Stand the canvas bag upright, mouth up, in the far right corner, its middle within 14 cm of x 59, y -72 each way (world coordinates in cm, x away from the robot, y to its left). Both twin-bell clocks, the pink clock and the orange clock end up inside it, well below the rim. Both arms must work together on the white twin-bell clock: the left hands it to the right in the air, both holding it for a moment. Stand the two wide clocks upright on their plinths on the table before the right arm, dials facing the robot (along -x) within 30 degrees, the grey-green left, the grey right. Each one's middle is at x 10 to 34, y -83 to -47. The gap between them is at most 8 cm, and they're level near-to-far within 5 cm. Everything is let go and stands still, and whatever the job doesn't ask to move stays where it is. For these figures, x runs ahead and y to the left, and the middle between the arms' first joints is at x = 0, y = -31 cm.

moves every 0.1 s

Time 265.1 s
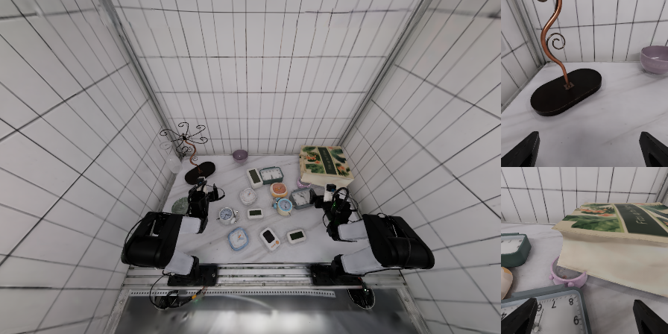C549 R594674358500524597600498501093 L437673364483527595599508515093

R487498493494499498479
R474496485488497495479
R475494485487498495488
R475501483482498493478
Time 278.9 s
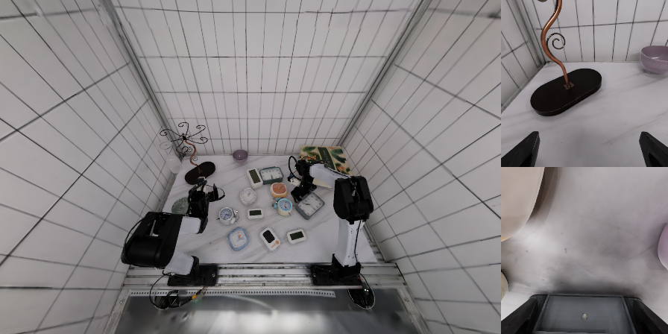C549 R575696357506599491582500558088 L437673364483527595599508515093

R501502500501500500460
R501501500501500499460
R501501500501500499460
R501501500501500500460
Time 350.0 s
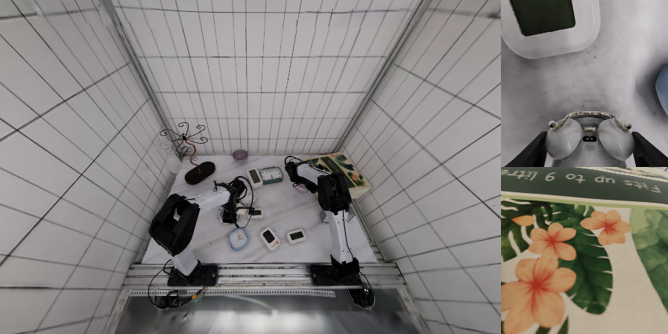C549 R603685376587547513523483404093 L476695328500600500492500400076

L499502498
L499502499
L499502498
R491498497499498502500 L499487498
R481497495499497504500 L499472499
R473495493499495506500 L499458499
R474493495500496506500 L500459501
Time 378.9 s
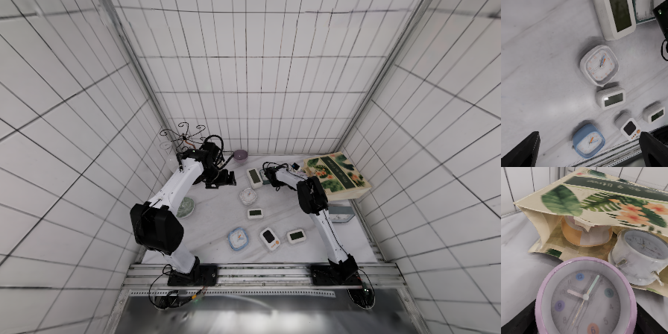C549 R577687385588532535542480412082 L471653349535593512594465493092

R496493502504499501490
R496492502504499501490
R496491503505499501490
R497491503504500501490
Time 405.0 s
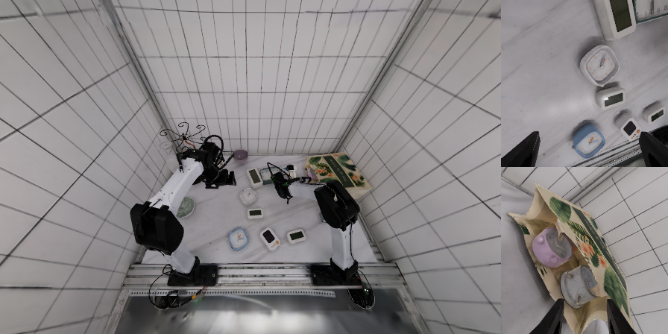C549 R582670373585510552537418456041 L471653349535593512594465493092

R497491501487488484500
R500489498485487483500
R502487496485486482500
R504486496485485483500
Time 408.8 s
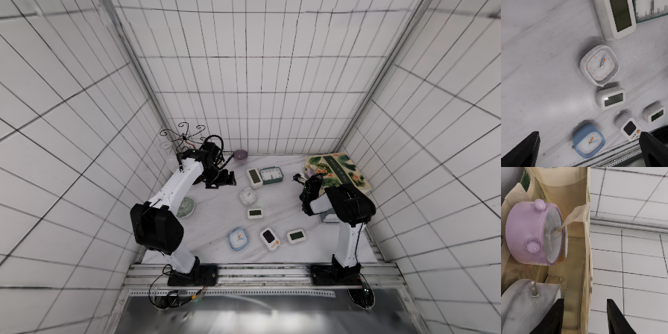C549 R602671379565505576496401510030 L471653349535593512594465493092

R499501504497500498460
R499500503498500498481
R499502503497500498500
R499502503497500498495
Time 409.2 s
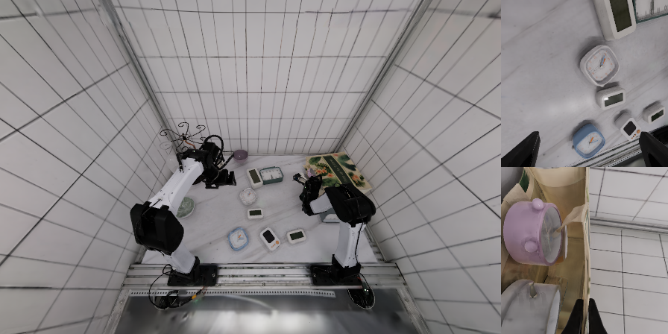C549 R602671379565504576496401509006 L471653349535593512594465493092

R500502503497500498495
R485498503497500499495
R471495502497500501495
R470494501497500501495
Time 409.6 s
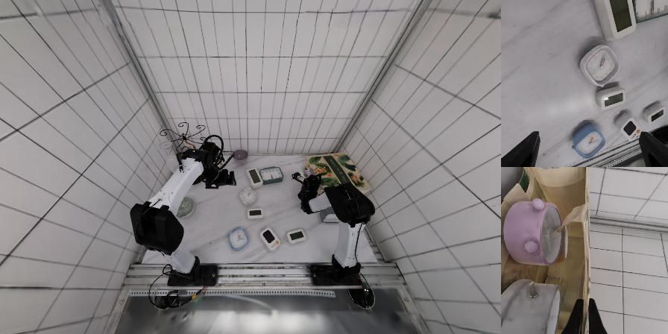C549 R600671380568505573497401510006 L471653349535593512594465493092

R461490500497499503495
R453485500498497505495
R456484501498496505495
R453478501499495507495
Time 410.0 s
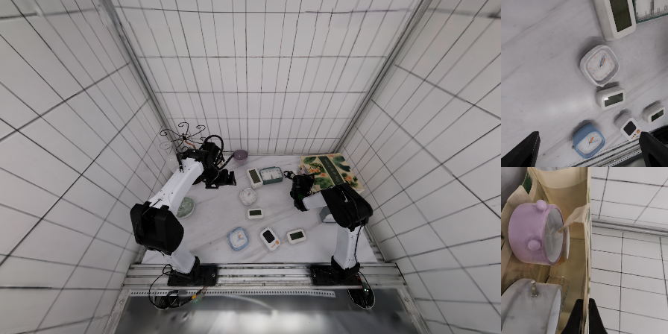C549 R591670380569509572499401514006 L471653349535593512594465493092

R455473501501496510495
R462473501502497509495
R458466500503497513495
R457460500504498517495
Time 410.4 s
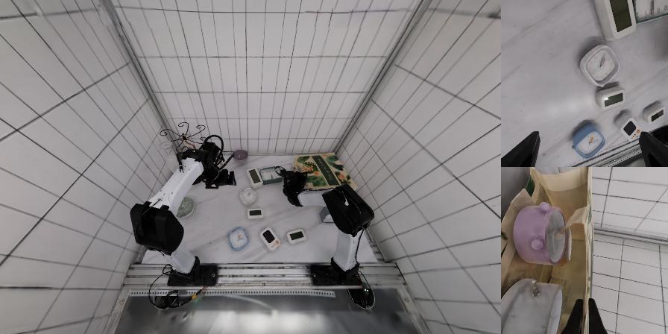C549 R579667382567517572504402519006 L471653349535593512594465493092

R456450501505499522495
R454446499505499525495
R464445497505499528495
R475446494504501530495
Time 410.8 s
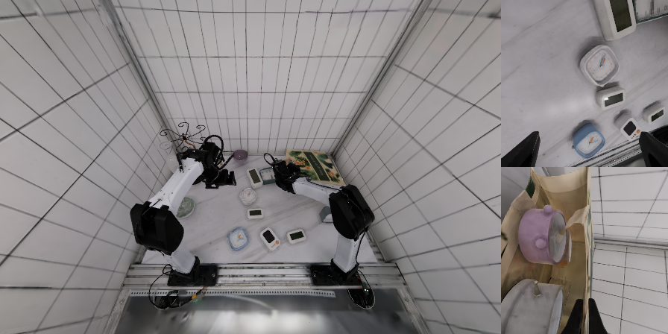C549 R567656385562530573523405519006 L471653349535593512594465493092

R493449492504502530495
R503451492503501531495
R518456492503501530495
R527459494503500530495
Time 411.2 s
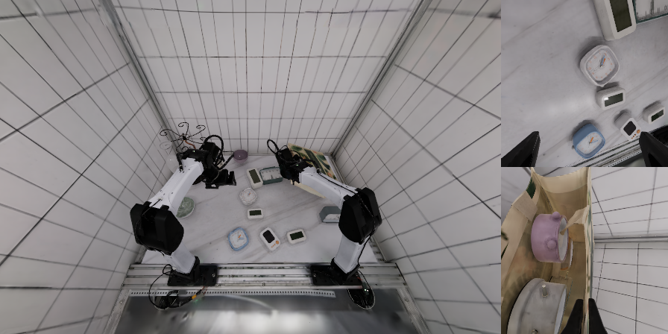C549 R569645385555544571546413517006 L471653349535593512594465493092

R521468495502499524495
R522474495502497522495
R525478496501497521495
R521481496501497518495
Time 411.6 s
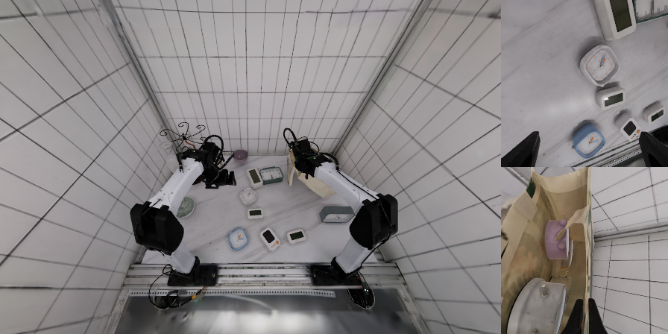C549 R579638385548553570562423515006 L471653349535593512594465493092

R526483496501497519495
R528486498500497519495
R524489498500497516495
R528491499500497517495
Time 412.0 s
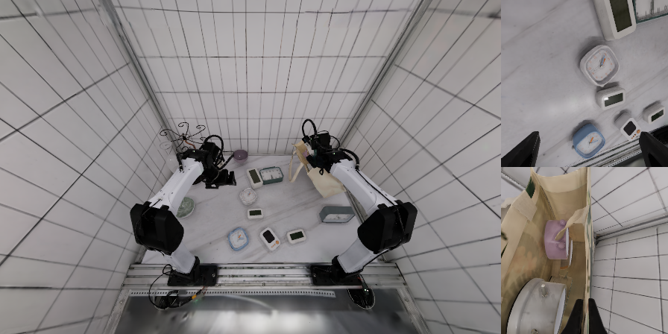C549 R589635385540559571572433515006 L471653349535593512594465493092

R530495499499497517495
R525496498499497514495
R528499499499497515495
R529501498498496515495
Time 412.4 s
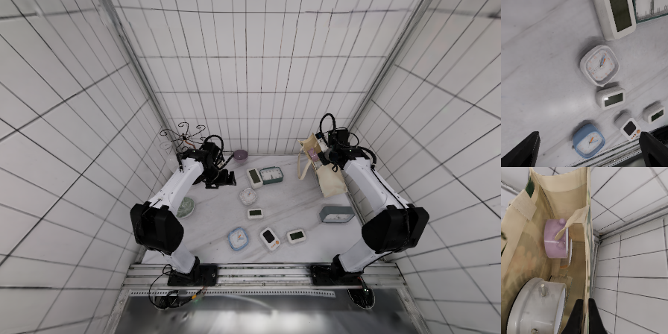C549 R601632386530564571583445514006 L471653349535593512594465493092

R525502498498496513495
R527504499498496514495
R528506500498496515495
R523506501498497513495
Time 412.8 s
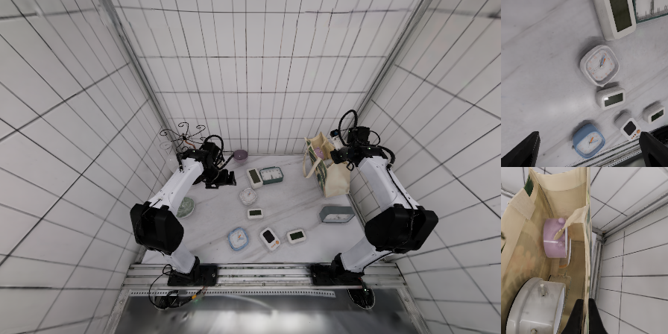C549 R613632386520567571590458514006 L471653349535593512594465493092

R525509501497497513495
R522510502497496513495
R521510503498496513495
R513510501498497510495
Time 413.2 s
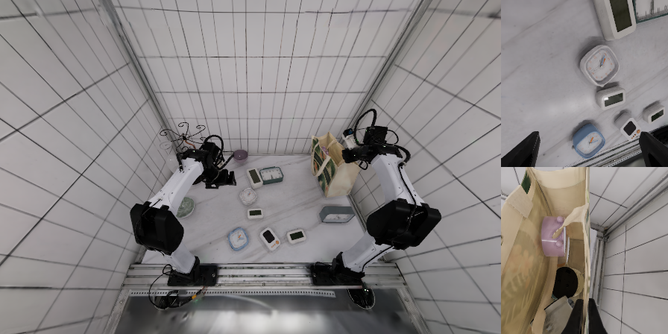C549 R623633386512570570594470514006 L471653349535593512594465493092

R507509502498496509495
R505507503499497507495
R505507503499497507495
R503508503499496507495
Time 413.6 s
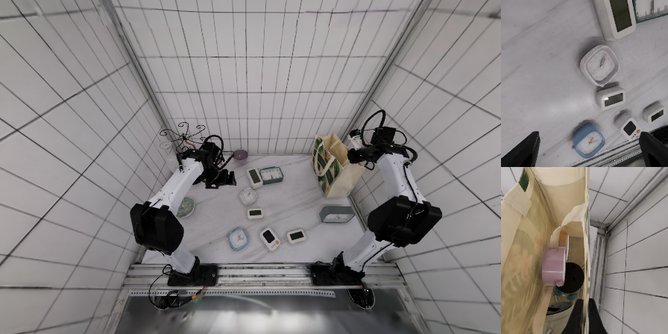C549 R628635386508571570596477513006 L471653349535593512594465493092

R502507503499496507495
R501506503499497506495
R500506503499497505495
R500506503499497505495
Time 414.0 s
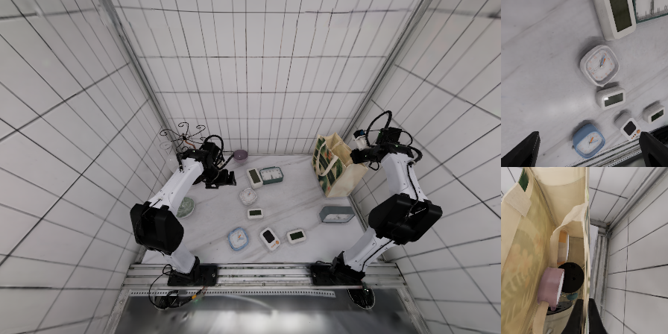C549 R631636386504572569597481514006 L471653349535593512594465493092

R499506503499497505495
R496505502499497504495
R494504502499497502495
R492504502499497502495
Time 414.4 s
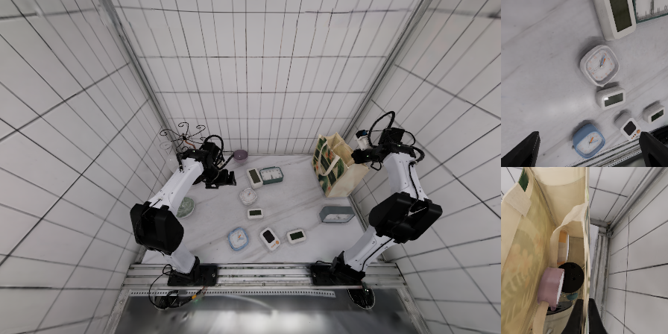C549 R633636386502572569598484514006 L471653349535593512594465493092

R492504502499497501495
R492504502500497501495
R492504502500497501495
R492504502
R492504502
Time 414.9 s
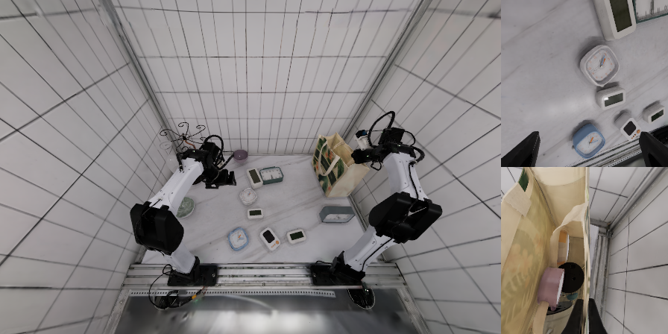C549 R633636386502572569598484514006 L471653349535593512594465493092

R492504501
R493504501
R493503501
R493503500
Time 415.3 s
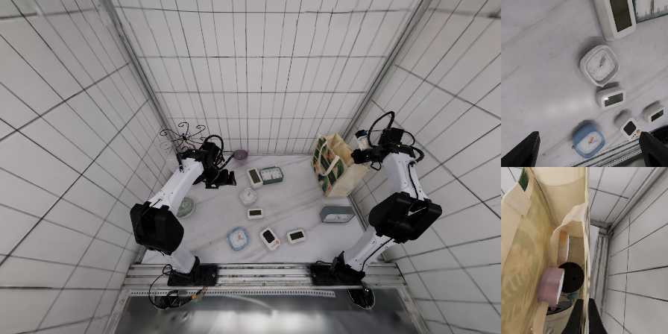C549 R633636387501572570597484515006 L471653349535593512594465493092

R494503500
R494503500
R494502500
R494502499
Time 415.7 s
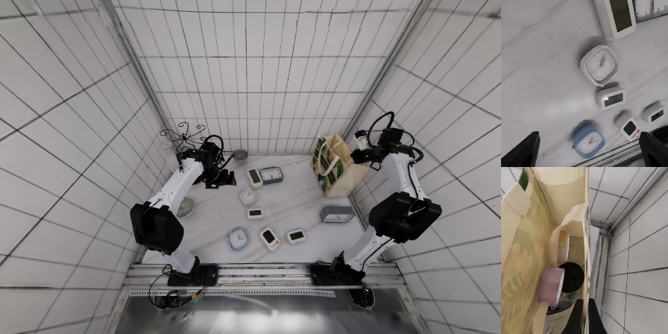C549 R633636387501571570597484515006 L471653349535593512594465493092

R495502499
R496502499
R497501498
R498501498
R498501498
R505502498499500503495
R512504499499500504495
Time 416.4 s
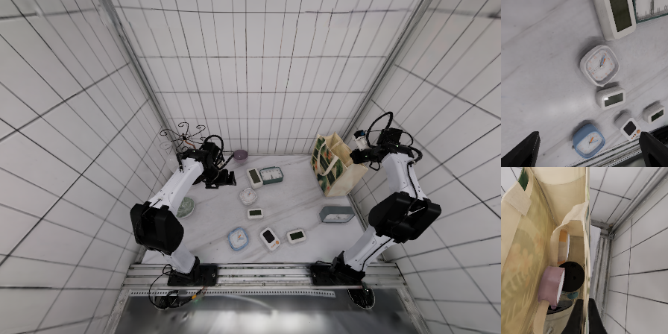C549 R632637387501572570597484516006 L471653349535593512594465493092

R519505499498500505495
R524506499498500506495
R527506499499500506495
R528506498499500504495
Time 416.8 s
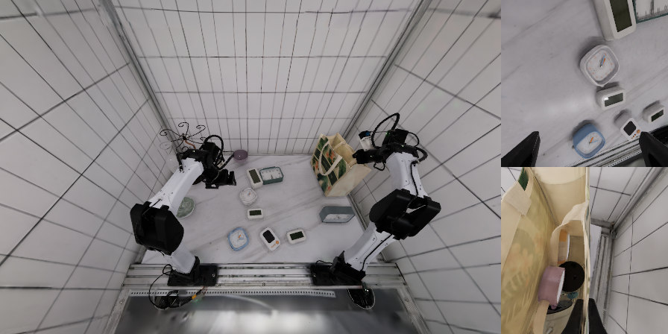C549 R637639387495572569598492516006 L471653349535593512594465493092

R522504498
R516501498
R512499497499501498535
R511499497499501497535
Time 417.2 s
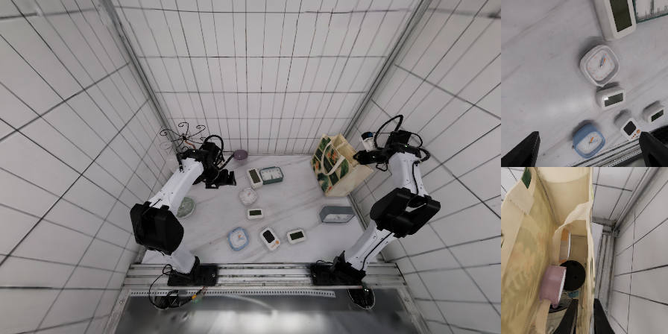C549 R639640387492572569598495517015 L471653349535593512594465493092

R512498498500501497525
R516495499501503496500
R517495499501503496500
R514495500501503496500
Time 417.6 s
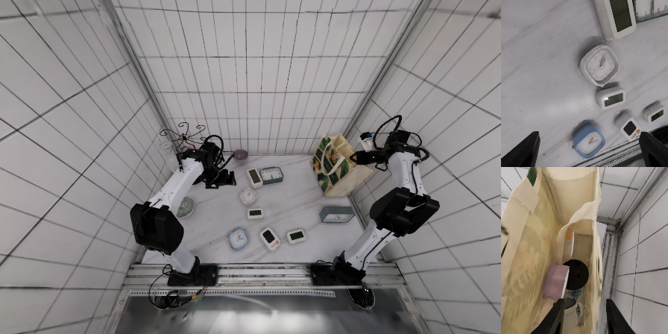C549 R638640387490573567598496519040 L471653349535593512594465493092

R513495500502503496500
R512480494502503497500
R511464488502503497500
R508449482506502498500
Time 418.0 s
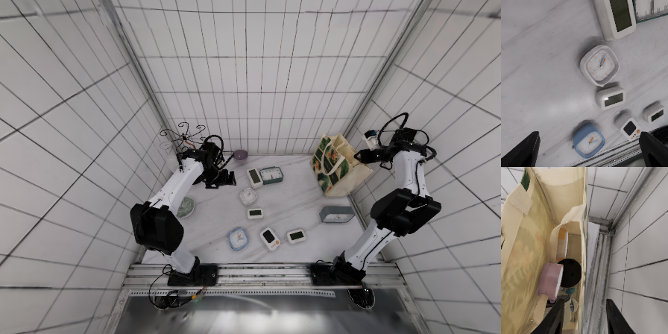C549 R642634386494572569598492517040 L471653349535593512594465493092

R502444477509501499500
R494446472512499501500
R487436469518498501500
R470438476517497501515
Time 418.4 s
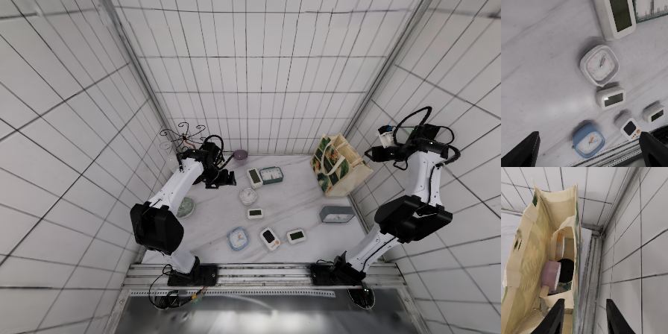C549 R644622378496567574599491513043 L471653349535593512594465493092

R457448485514497501515
R451461496510497501509
R459479501506498503500
R461489502503500502515
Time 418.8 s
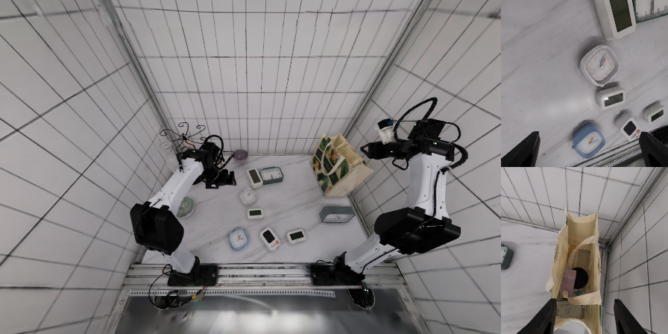C549 R631613376493561579598489517058 L471653349535593512594465493092

R462494501502502502515
R456494500503502501508
R463488500505502500500
R467489500505503500524
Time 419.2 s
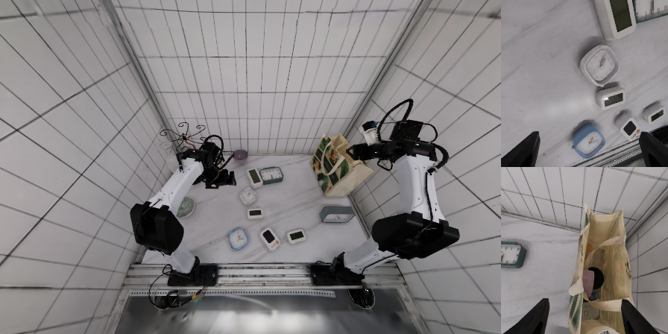C549 R619616376491564577598491519075 L471653349535593512594465493092

R468492502505504500524
R462500503504504501513
R467497503504503501500
R470496504505503501500
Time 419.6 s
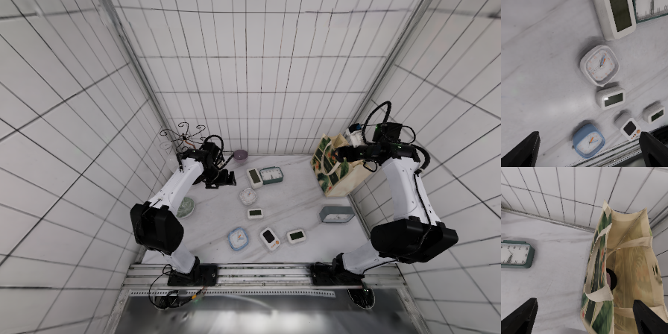C549 R607620377491566575598491520093 L471653349535593512594465493092

R470496505506504501500
R463501505505504501500
R468497504505503501500
R471496506506504502500
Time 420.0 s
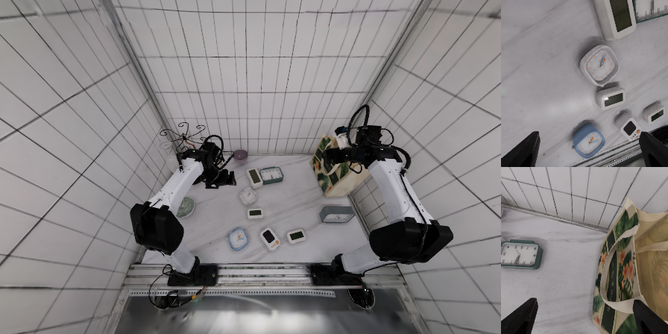C549 R596625378490567573597491521093 L471653349535593512594465493092

R472498507506504502500
R466503508505504502500
R470499507505503502500
R471500509505503503500
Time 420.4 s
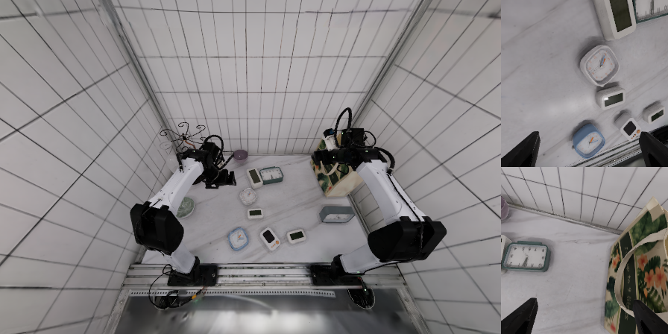C549 R586629380490568573597491521093 L471653349535593512594465493092

R472505512505504503500
R467514514503504503500
R471513512502503503500
R472515514502503503500
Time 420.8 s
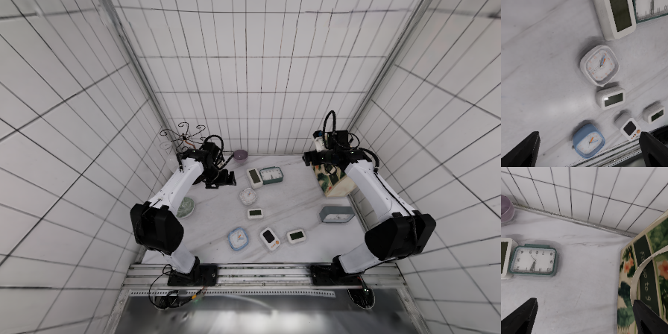C549 R578633382490568573597492521093 L471653349535593512594465493092

R472515515502504503500
R466517517502504503500
R471514513502503503500
R473514514502503504500
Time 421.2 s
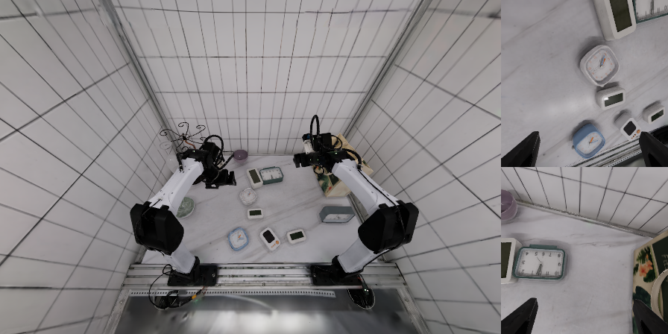C549 R568641386490570570597492521093 L471653349535593512594465493092

R473513516503504504500
R468517519502504504500
R471513515502502503500
R471510517503503504500
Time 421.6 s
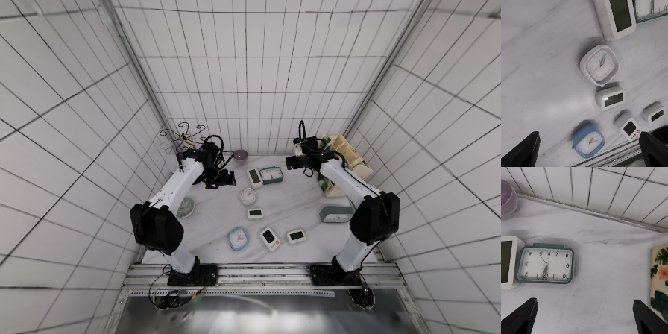C549 R561650389490574567597493522093 L471653349535593512594465493092

R472504519505503504500
R467506523505503505500
R471505519505502505500
R472508518504503505500
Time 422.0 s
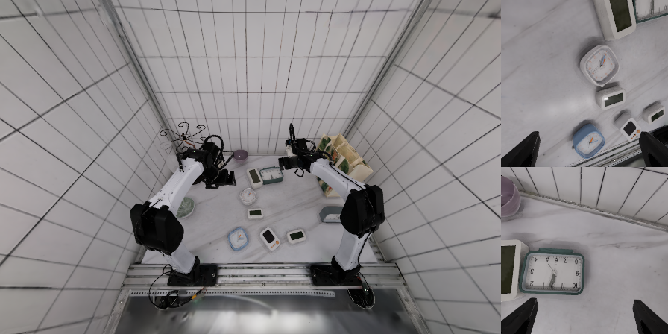C549 R553656393489575566597494522093 L471653349535593512594465493092

R472509519504503504500
R467512523504503504500
R472508518504502504500
R474513516503502504500
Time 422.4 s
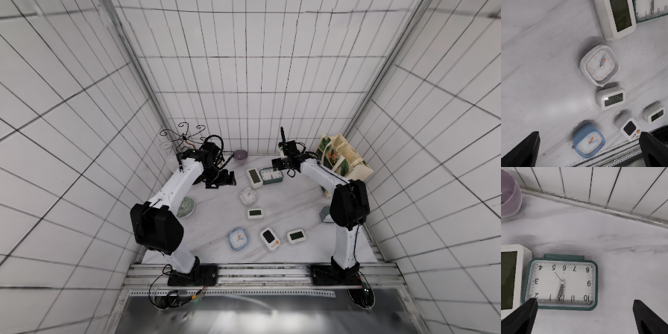C549 R545664397489576564597495522093 L471653349535593512594465493092

R476515517504503505500
R474518521504503505500
R476514517504503504500
R479513514504502504500
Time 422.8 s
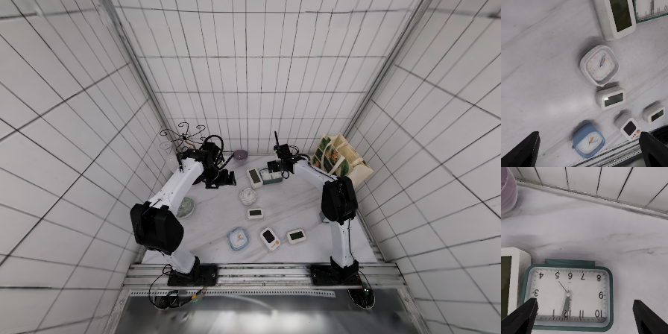C549 R540675401489578562598496522093 L471653349535593512594465493092

R482508513505502504500
R484505514506502505500
R484505513505502504500
R485504511505502504500
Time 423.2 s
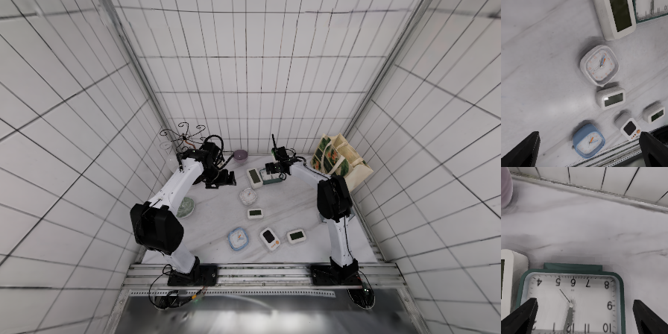C549 R538680403489578562598497522093 L471653349535593512594465493092

R485501509505502504500
R487499508505502504500
R489498507505502504500
R491500506505502503500
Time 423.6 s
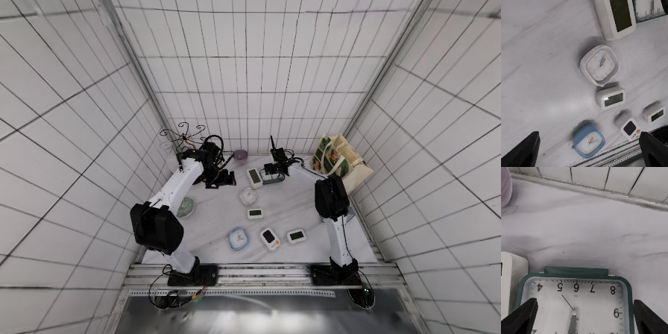C549 R536682404488577563598498522093 L471653349535593512594465493092

R491502505504502503500
R492504504504502503500
R493504502503502502500
R493504501502502502500
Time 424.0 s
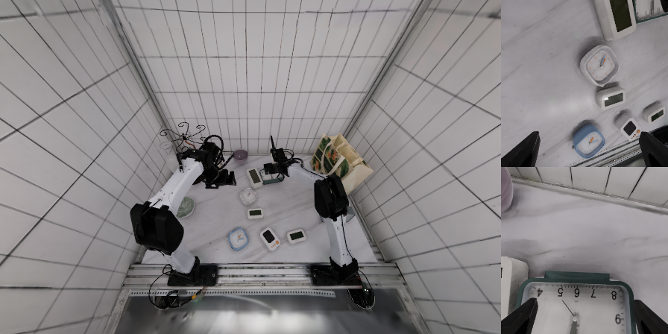C549 R536683405487576564598498521093 L471653349535593512594465493092

R494503500502502502500
R494503500502502502500
R493502500502502502500
R494502500502502502500
R494502499
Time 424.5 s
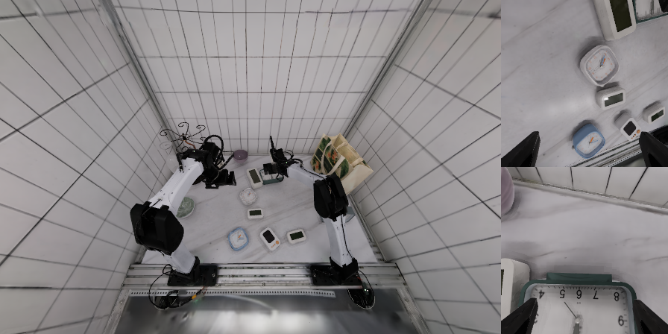C549 R535683405487575565598499520093 L471653349535593512594465493092

R497502500
hold
hold
hold
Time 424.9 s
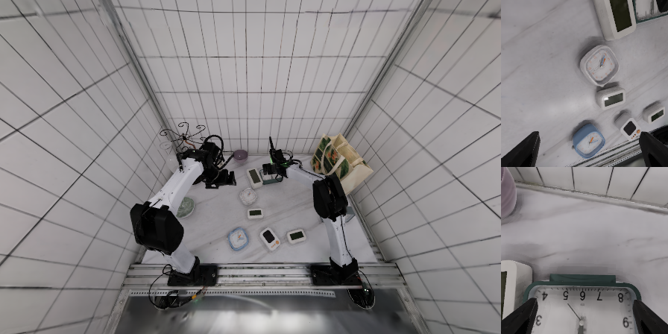C549 R534683405487574566598500519093 L471653349535593512594465493092

hold
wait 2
R498503511
R496506522
R493506532
